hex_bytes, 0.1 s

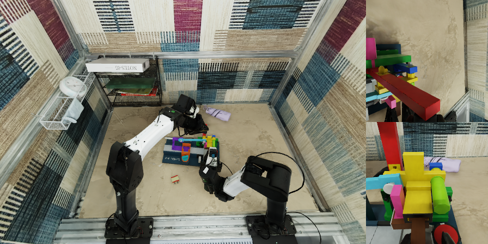R 135 774 423, 11 15 98, 99 -1 -12, 29. L 97 649 482, 72 67 17, 69 -72 -9, 18. Camera 863, -1 78 63, 100 1 0

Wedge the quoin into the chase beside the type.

8008078067FE80380DAC9800800800800800800DCF
